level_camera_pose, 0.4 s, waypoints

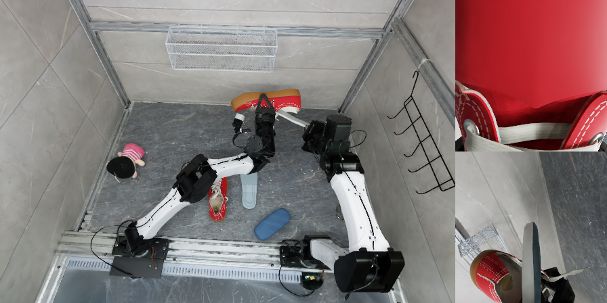R 274 634 521, -9 46 88, -33 82 -46, 3. L 127 625 637, -6 -40 91, -9 -91 -41, 85. Camera 938, 0 83 56, 100 0 0
R568659380491546588467582454003 L532656409494460591491409459085

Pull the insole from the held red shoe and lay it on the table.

R574660376490546588466582453000 L532655408494459591489410458045
